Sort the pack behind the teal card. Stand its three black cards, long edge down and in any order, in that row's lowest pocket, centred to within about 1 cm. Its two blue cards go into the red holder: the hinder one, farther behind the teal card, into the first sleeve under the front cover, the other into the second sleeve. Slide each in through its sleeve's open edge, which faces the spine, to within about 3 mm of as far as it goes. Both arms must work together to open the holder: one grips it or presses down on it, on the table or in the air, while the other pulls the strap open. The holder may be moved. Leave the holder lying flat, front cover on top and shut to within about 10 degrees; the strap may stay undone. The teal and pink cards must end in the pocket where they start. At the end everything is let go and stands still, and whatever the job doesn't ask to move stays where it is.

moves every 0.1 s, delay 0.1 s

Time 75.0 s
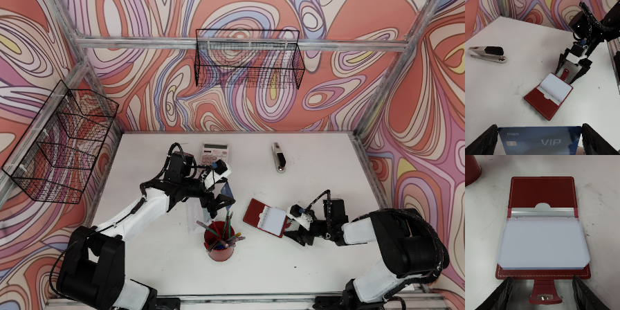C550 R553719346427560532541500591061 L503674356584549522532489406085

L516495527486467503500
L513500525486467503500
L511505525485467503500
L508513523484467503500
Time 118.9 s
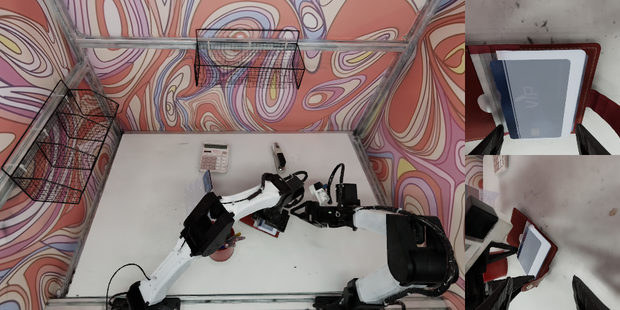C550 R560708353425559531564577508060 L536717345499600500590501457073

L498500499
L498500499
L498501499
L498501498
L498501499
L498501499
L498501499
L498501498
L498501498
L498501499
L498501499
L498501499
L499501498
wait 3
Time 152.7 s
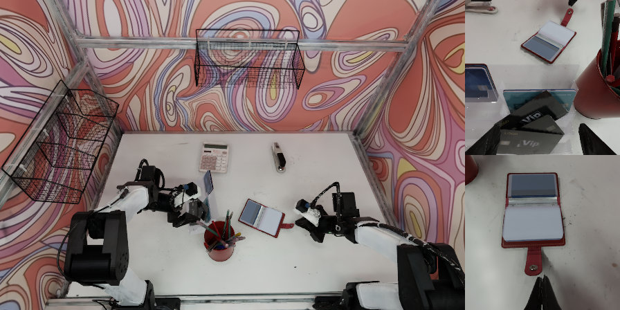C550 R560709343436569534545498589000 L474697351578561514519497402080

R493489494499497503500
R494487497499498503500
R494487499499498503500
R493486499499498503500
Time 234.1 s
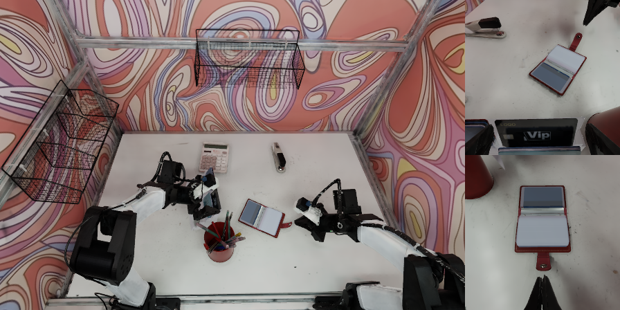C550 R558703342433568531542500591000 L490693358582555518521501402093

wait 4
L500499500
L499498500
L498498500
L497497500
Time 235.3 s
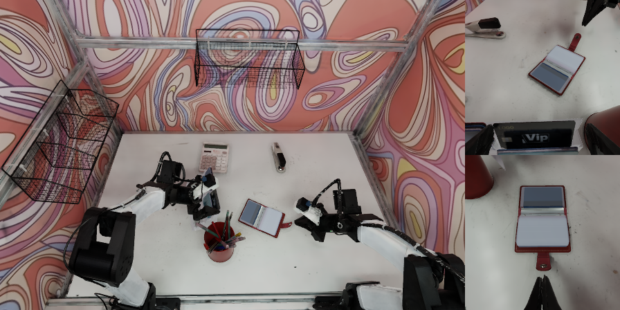C550 R558703342433568531542500591000 L490693357582555518521501402093

L495495501501500497500
L495496502502500493500
L497497503502501491500
L498497503503501489500
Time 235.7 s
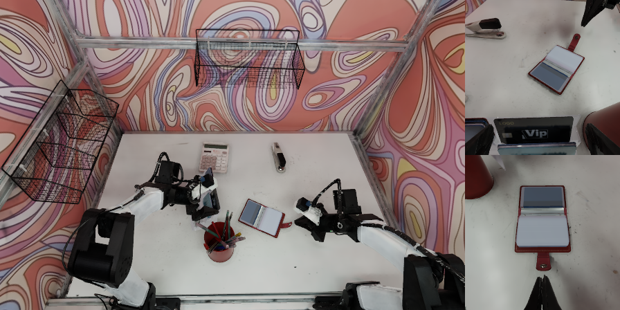C550 R558703342433568531542500591000 L489692357583553518521500402093

L500496505503501488500
L499498505503501488500
L500499505501501490500
L500500505500501493500
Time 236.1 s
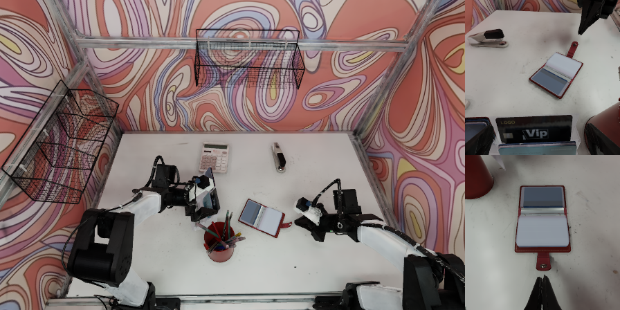C550 R558703342433568531542500591000 L489692357587545519521502402093

L500500504500500495500
L499501503499500497500
L498502502498500497500
L498502502
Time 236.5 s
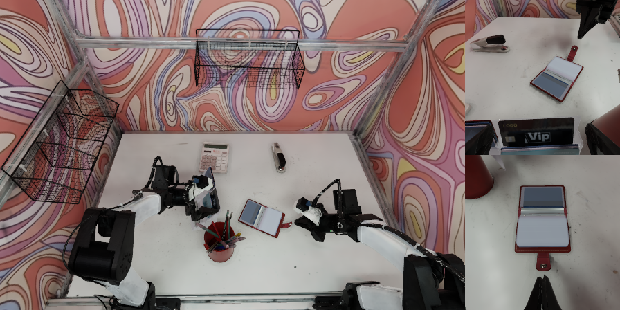C550 R558703342433568531542500591000 L489691358589542520520503402093

L499502502
L500501502
hold
hold
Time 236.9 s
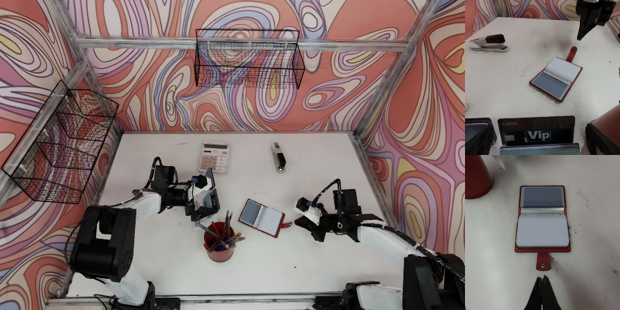C550 R558703342433568531542500591000 L489692358589541519520501402093

hold
hold
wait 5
R487498507498500503500 L498499500501499501467
R473495514496499507500 L496500498501499501467
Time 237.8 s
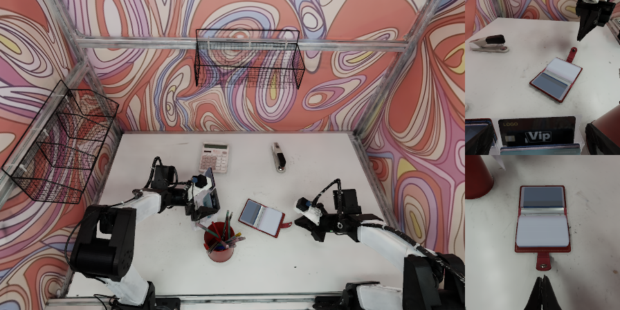C550 R558703342433568530542501591000 L489692358590540519520500402086

R462492521495499509500 L494501497501498501482
R471489521498501508500 L495501496
R470486523499501510500 L496501494
R467486523498501511500 L496501492
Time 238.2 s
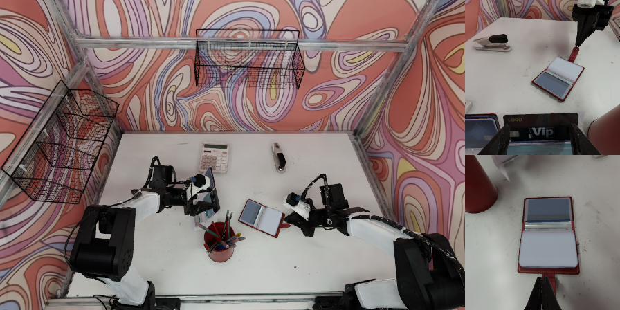C550 R549704345429566525540508591000 L487692359589540520522500402061

R459486526496500512500 L494501490501498501500
R469486520498500510500 L495500491
R468485521498500510500 L497500492
R465485522497500511500 L499499495
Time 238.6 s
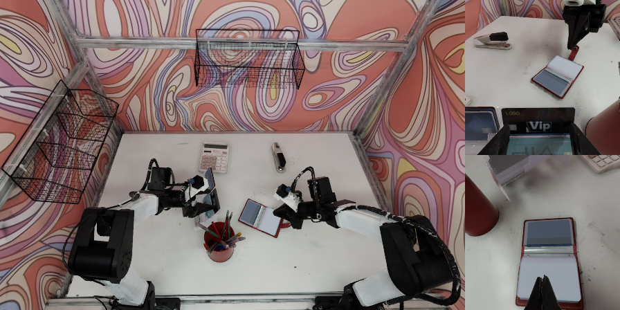C550 R539702351424561522539515591000 L486692358589541521523500403061

R458487524496499512500 L499500495
R455488525496499513500 L499500495
R455488525496500514500 L499500495
R458487523496500513500 L499500496
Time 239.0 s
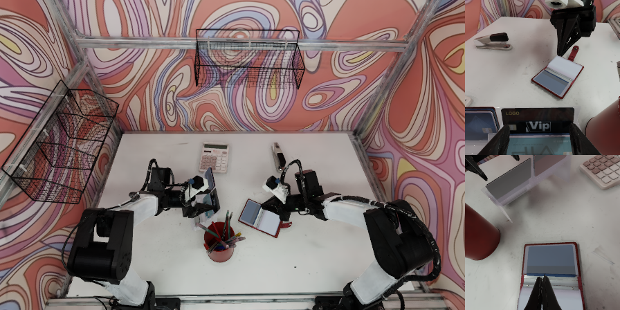C550 R528701357419556518536524590000 L486692357589540521523501403061

R457488523496499513500 L499500498
R456488523496499514500
R461490521497499512500
R461493519497499512500
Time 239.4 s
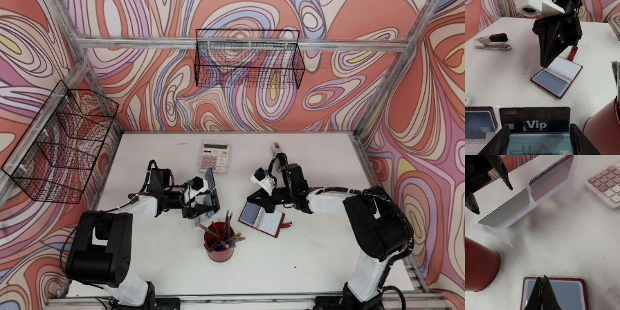C550 R516701363413548515533533589000 L486692356589540522523501403061

R459493520497499513500
R464494518498499512500
R464495516497499511500
R467494515497499511500
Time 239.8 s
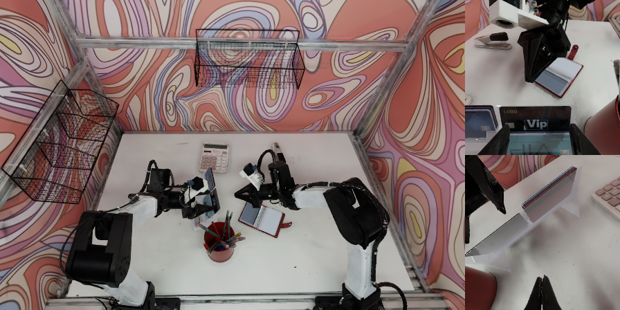C550 R505702368409541512529540587000 L486692357589541522524501403061

R466493516498499511500
R476494512499499509500
R479495509500499507500
R481494509500499507500
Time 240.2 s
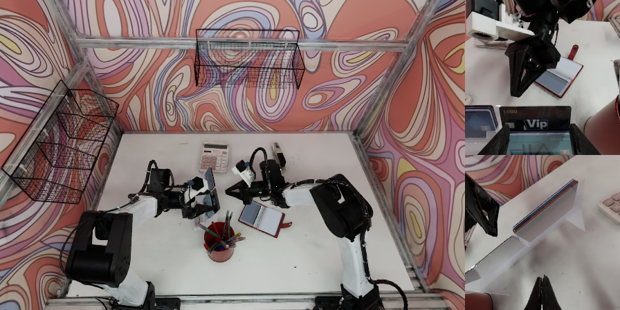C550 R497702372407534510526546585000 L486692357588541522524501403061

R480495509500499507500
R482497507500499506500
R485498506500499505500
R486497506501499505500
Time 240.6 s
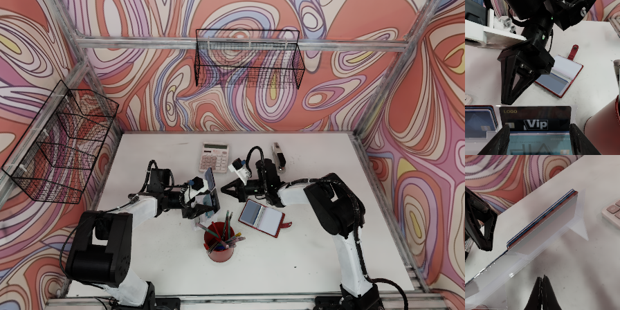C550 R493702374405531509524548584000 L486692357588541522524501403061

R486496506501499505500
R486497505501499505500
R488498504501499504500
R490498504501499503500
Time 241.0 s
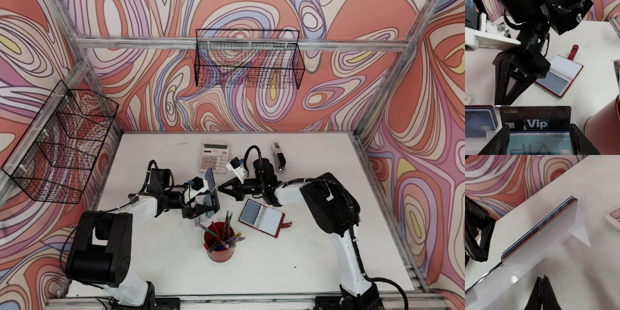C550 R490702375404528508522550584000 L486692357588541522524501403061

R493498503502500503500
R494497503502500502500
R495498502502500502500
R495499501
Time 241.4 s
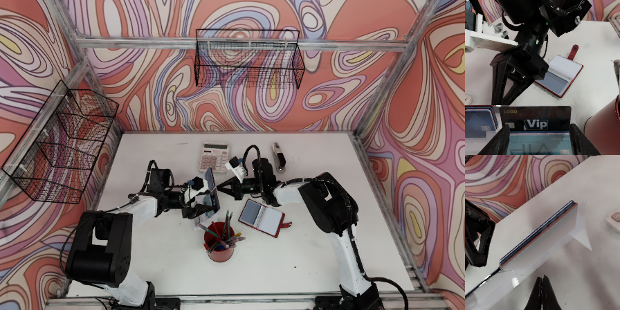C550 R489702375404527508521551584000 L486692357588541522524501403061

R495499501
R496499502
R497499502
R499499502
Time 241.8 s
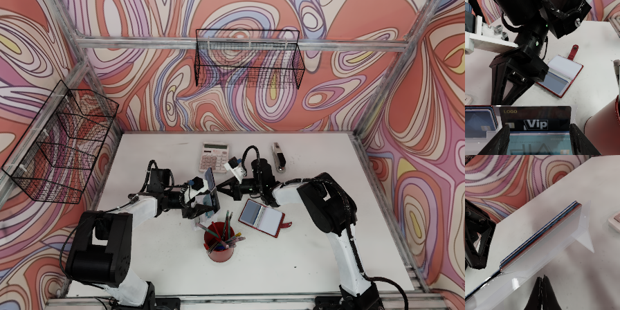C550 R488702375404526508520550584000 L486692357588541522524501403061

hold
hold
hold
hold
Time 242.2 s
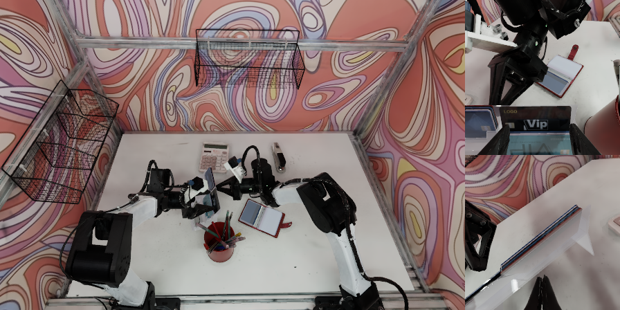C550 R487702376404525508520550584000 L486692357588541522524501403061

hold
R499501499
R497501498
R496501497
R495501496
R495501496
R495501497
R496501497
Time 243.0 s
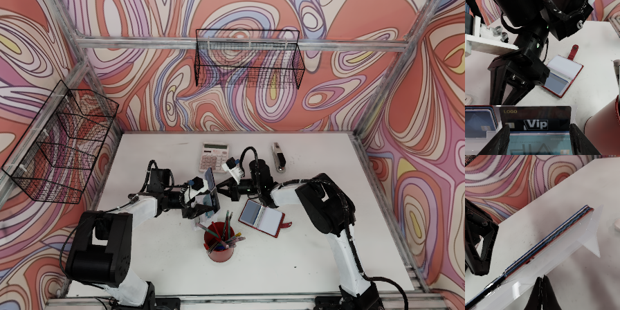C550 R486701374403525508520550585000 L486692357588541522524501403061

R496502496
R495501495
R494502494
R496502495
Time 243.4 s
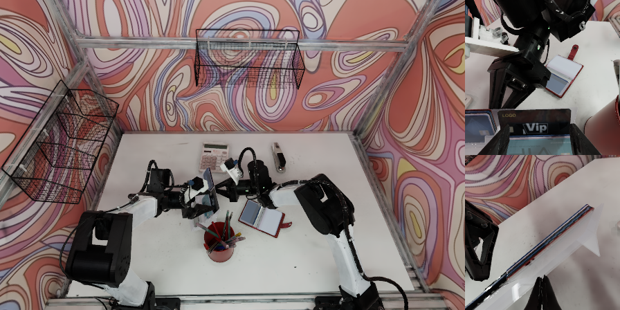C550 R484701374404525508520550584000 L486692357588541522524501403061

R498502497
R500502498
R501502499
R501502499
R501502499
R501502498
R501503498
R501502498
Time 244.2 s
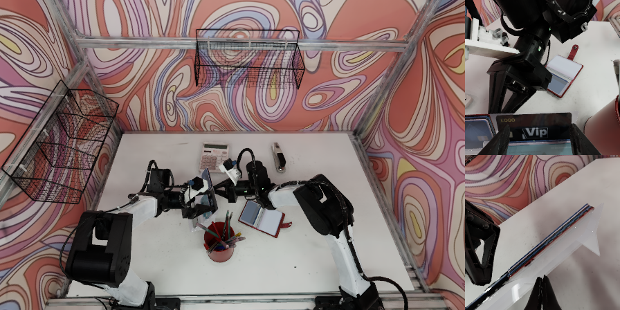C550 R483701373404525508520549585000 L486692356588541522524501403061

R501503498
R501502499
hold
hold
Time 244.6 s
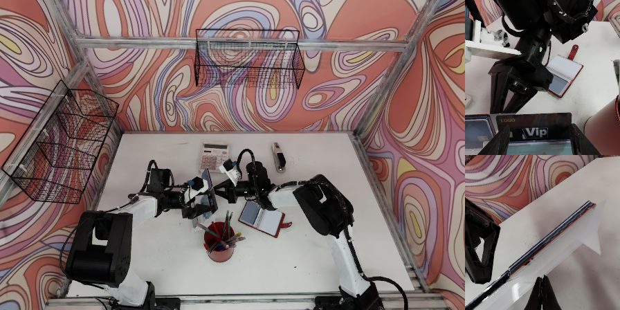C550 R483702372404525508520549585000 L486692356588541522524501403061

hold
L501502500498500499500
L501504500496499498500
L503504500496499498500
L504505501497499498500
L505504502
L506504503
L505504503
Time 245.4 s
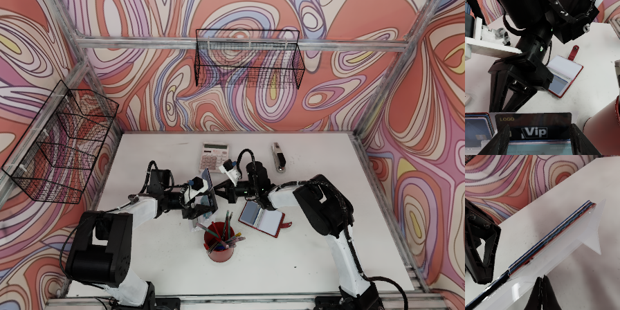C550 R483702372404525508520549585000 L486692357589541523525500403061

L506505502
L506506501
L506507501
L505507501
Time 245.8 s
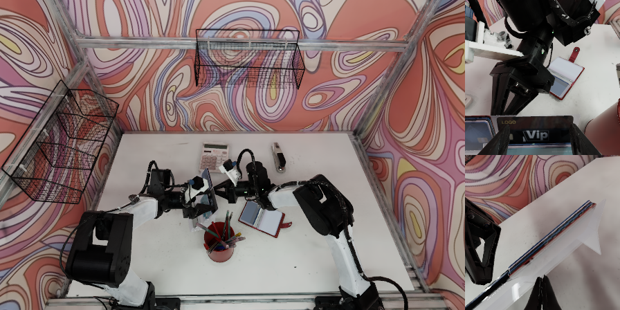C550 R483702372404525508520550585000 L486692357589540523525500403061

L505506500
L505506500
L506506500
L505505500
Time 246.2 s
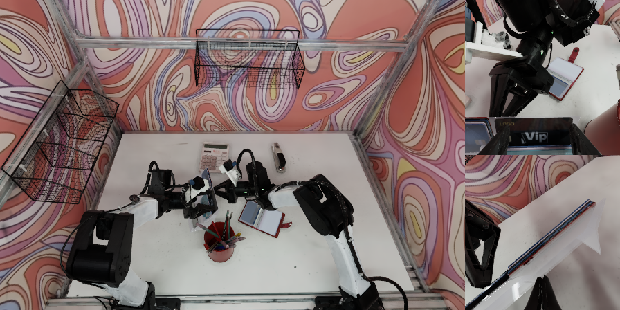C550 R483702372404526508520550584000 L487692357589540523525500403061

L505505500
L505504501
L505503501
L505503501
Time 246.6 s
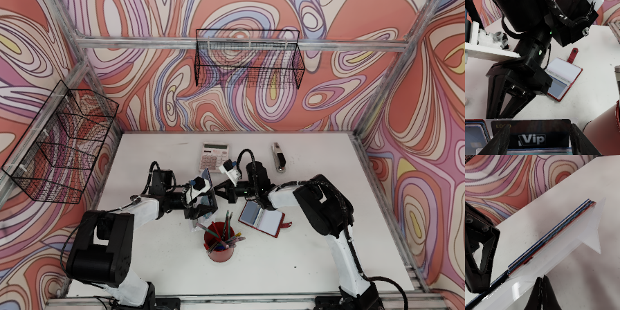C550 R483702372404526508520550584000 L488692356589540522525499403061

L505503501
L504503501
L504502502
L503502502
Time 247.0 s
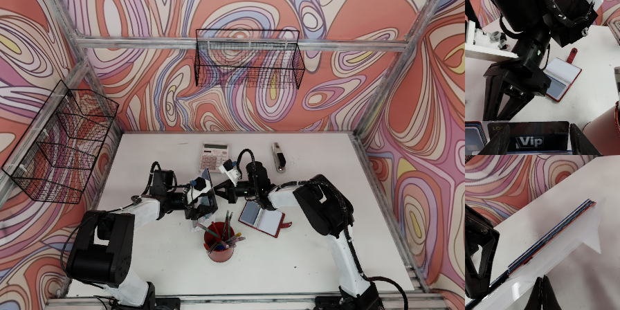C550 R483702372404526508520550584000 L488692356589540522525498403061

L503502502
L502502502
L501502501
L501502501
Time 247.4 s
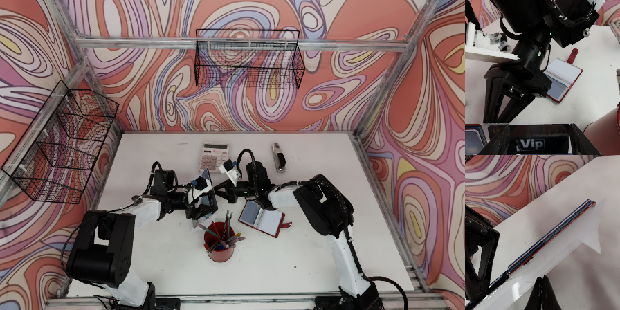C550 R483702372404526508520550584000 L489692356589540522525499403061

L501502500
L500502500
L500502500
L500502499
L500502499
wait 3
L500501499499500500484
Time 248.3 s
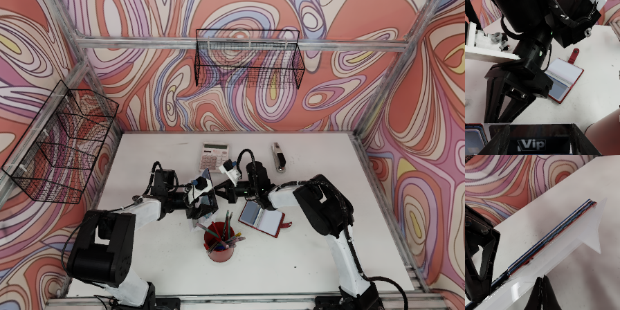C550 R483702372404526508520550584000 L489692357589540523525499403061

L500501499499500500484
L500501499499500500491
hold
hold
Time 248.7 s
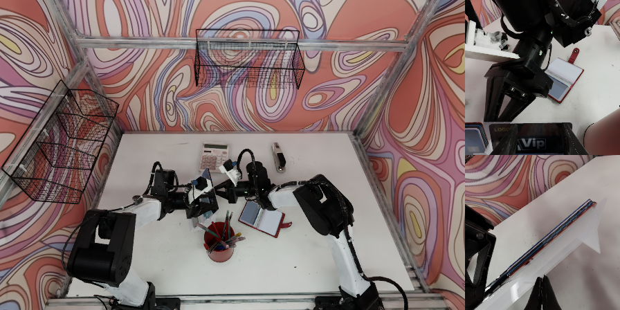C550 R484702373404526508521550584000 L489693357589540523525499403045

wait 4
L501500498
L501500498
L501500497
L501499497
L502498497
L502497498
L502496498
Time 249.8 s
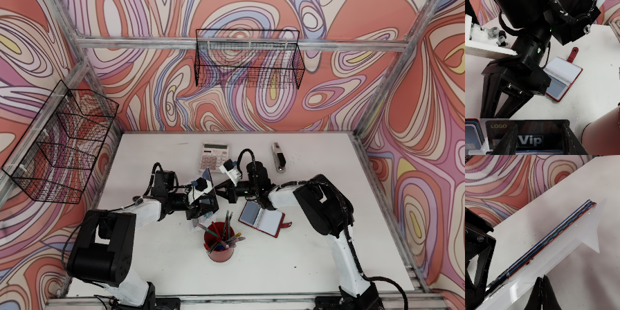C550 R484702373404526508521550584000 L489694356589540522525497403045

L503496497
L503496497
L503496497
L502494499
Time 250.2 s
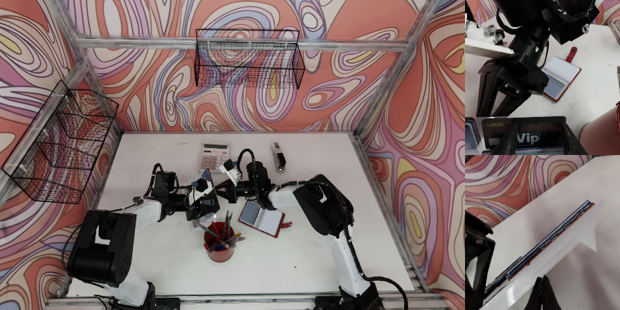C550 R484702373404526508521550584000 L489694355589541521525496403045

L501494500
L501493501503500500500
L501493501503500500500
L501494501503500500500
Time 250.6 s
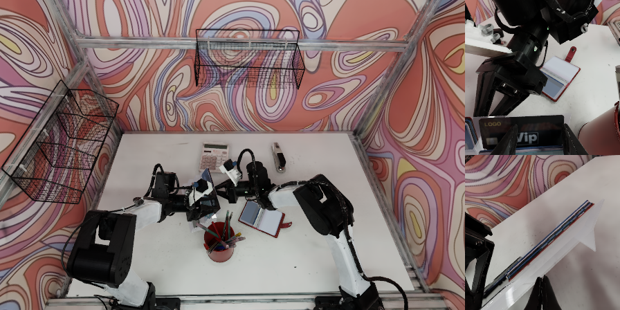C550 R484702373404526508521550584000 L490694355589541521525496403045

L500495502
L499497502
L499498502
L500498502
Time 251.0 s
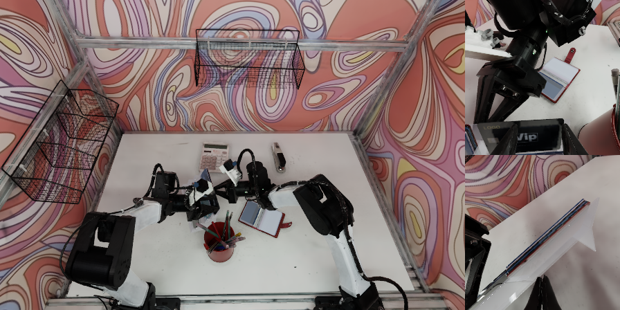C550 R484702373404526508521550584000 L490693354589541522525497403045

L500498502
L500499502
L500499502
L500499502
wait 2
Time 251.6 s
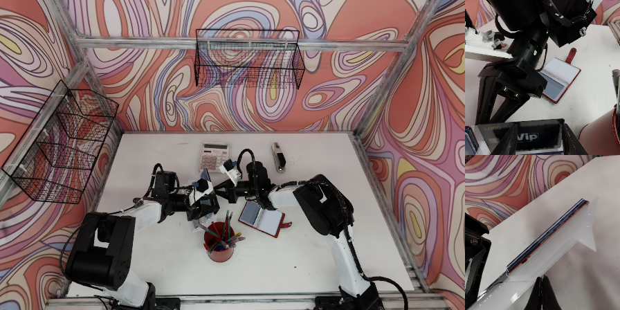C550 R484702373404526508521550584000 L490693355589540522525498403045

hold
L498499500
L497498500
L494496500500500501500
L492493500499500502500
L492492502498500508500
L494492505497499513500
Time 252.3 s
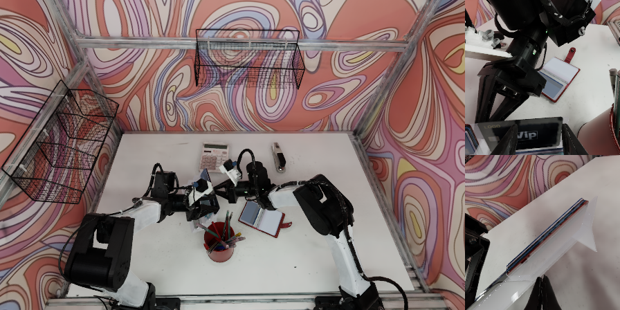C550 R484702373404526508521550584000 L489692354588542522525497403045

L496495504495499517500
L497500501493498519500
L498503497491498521500
L497504497491498522500
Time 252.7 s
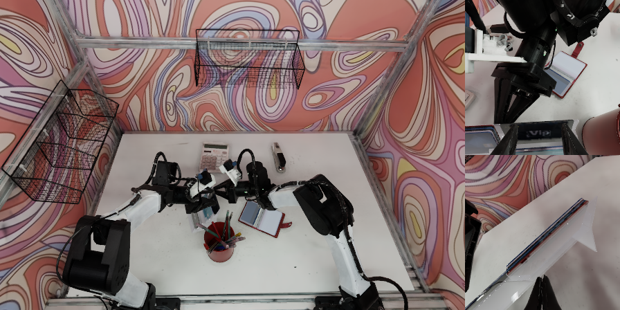C550 R484702373404526508521550584000 L489689358581554523527500404045

L496503498492498522500
L495504498491498522500
L494506498491498522500
L494509498490497522500
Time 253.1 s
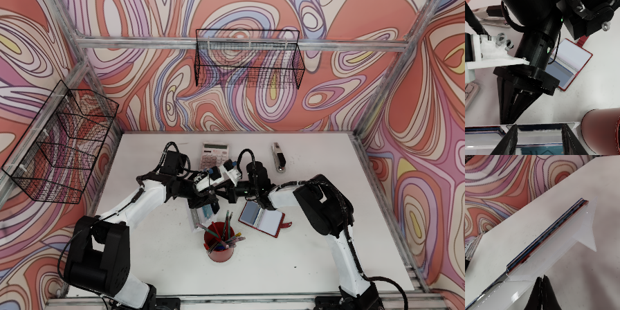C550 R484702373404526508521550584000 L490686359569569522529502404045

L493512496490498517500
L493513494491498512500
L492512494493498507500
L495509495494499505500
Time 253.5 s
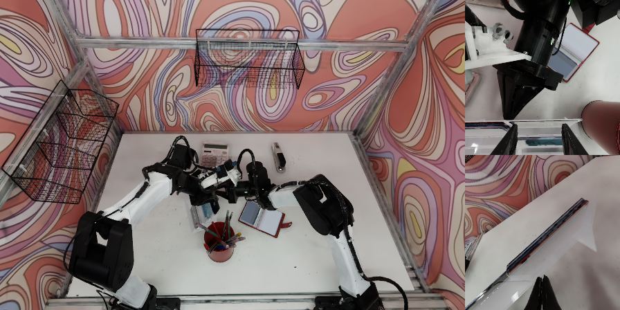C550 R484702373404526508521550584000 L489687359558579520530502405045

L498507496496500503500
L499506497496500502500
L500504498497500501500
hold
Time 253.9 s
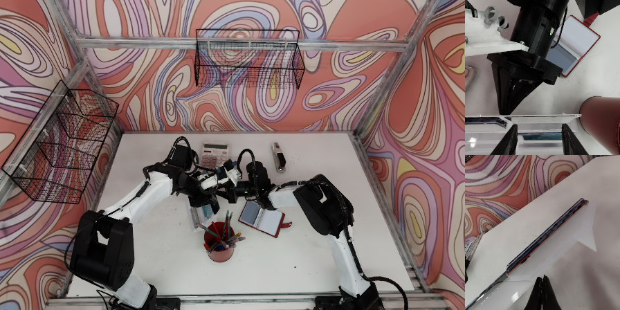C550 R484702373404526508521550584000 L488689358556581518531500405045

hold
hold
hold
L500500501500500500540
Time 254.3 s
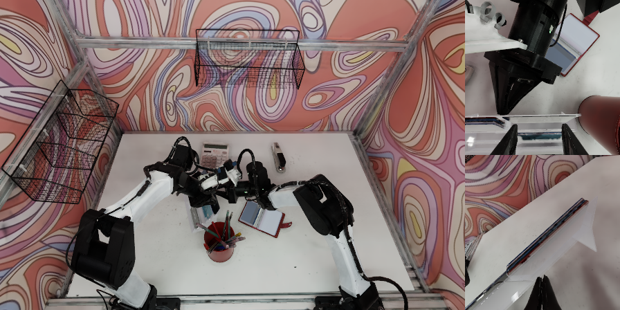C550 R484702373404526508521550584000 L488689358555582517531499405045

L501500501500500500540
L501501501500500500527
L502502501500500500506
L502503501
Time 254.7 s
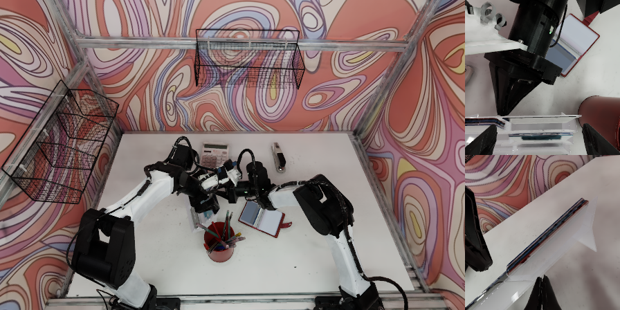C550 R484702373404526508521550584000 L488689358555582517531499405088

L502504501
L502504502
L502504503
L502504503
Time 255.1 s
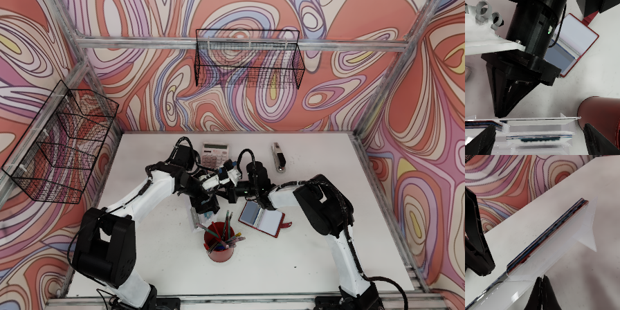C550 R484702373404526508521550584000 L489690358555582516531498405089

L501503503
L501503502
L500502502
L500502502
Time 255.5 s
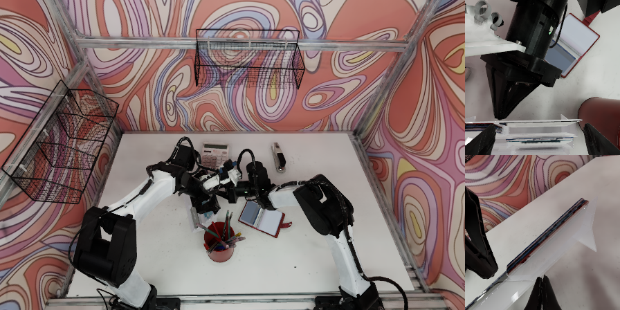C550 R484702373404526508521550584000 L489690358555582516531498405089

L500503501
L500503500
L499503499
L499504498
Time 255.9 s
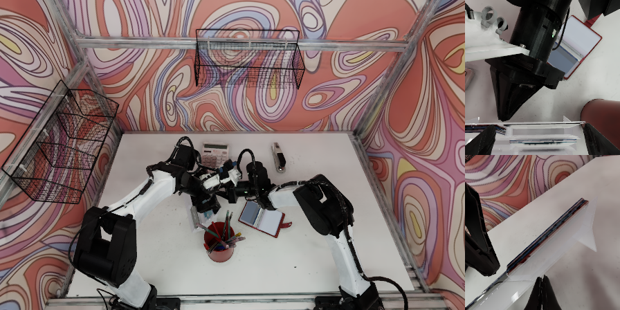C550 R484702373404526508521550584000 L489690360556581518531500405089

L499503497
L499502498
hold
hold
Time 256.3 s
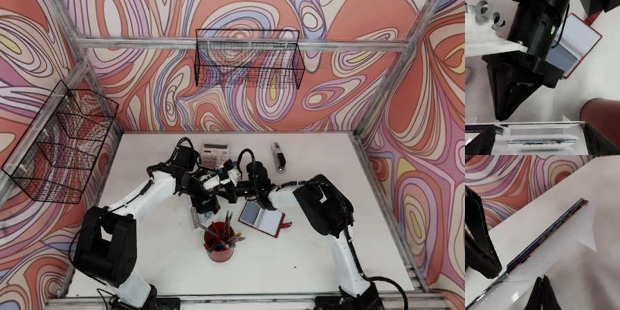C550 R484702373404526508521550584000 L489691359555582517531499405089

hold
L500501500
L500502499
L501503500
L502503500
L503502501
L503502501
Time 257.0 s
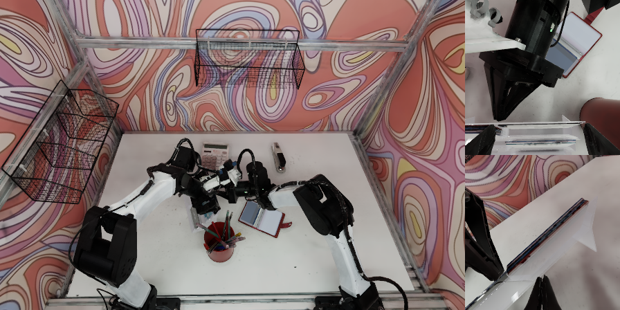C550 R484702373404526508521550584000 L489691359555582517531499405089

L502502502
L502502502
L502502501
L502501501
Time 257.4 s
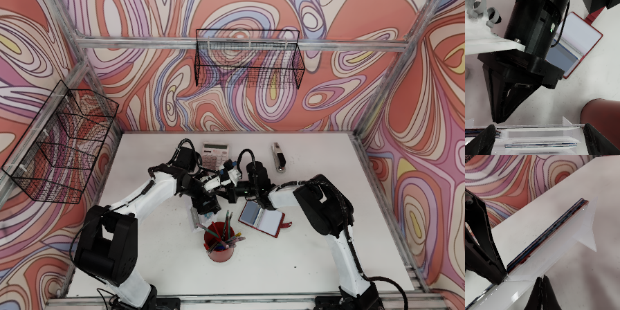C550 R484702373404526508521550584000 L490692359555582517531499405089

hold
hold
hold
hold
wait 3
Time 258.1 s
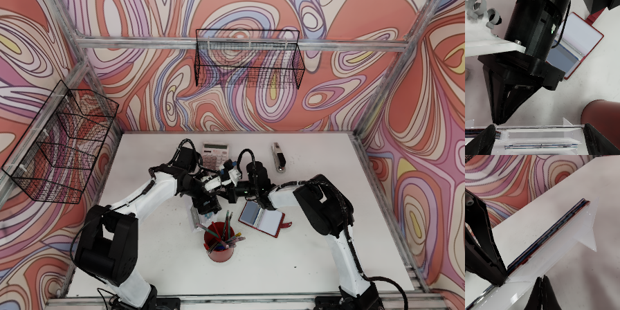C550 R484702373404526508521550584000 L490692359555582517531499405089

hold
L500500500500500500492
L500500500500500500492
L500500499500500500495
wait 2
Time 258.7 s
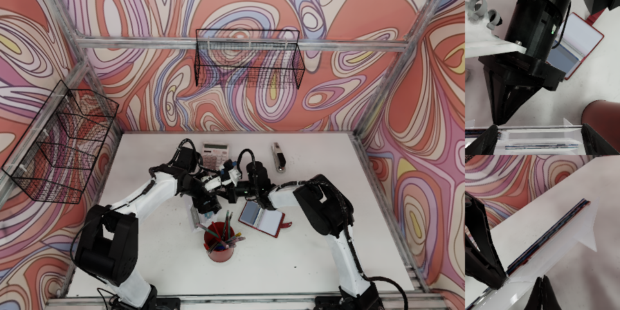C550 R484702373404526508521550584000 L490692359555581517531499405085

hold
L499500499500500500507
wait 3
L501497500
L502494500
L503491501
L504488501
L504488502
L503488503
L502488504
L502489505
